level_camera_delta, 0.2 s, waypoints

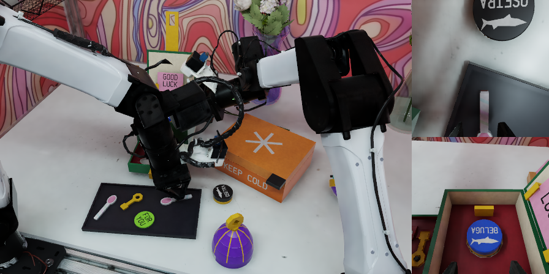R -47 463 669, -89 43 14, 15 -1 99, 44. L -57 530 475, 18 98 6, 26 1 -96, 26. Camera 566, 0 64 77, 100 0 0

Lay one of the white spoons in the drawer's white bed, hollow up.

R500504499499500498501 L495516497498500504501
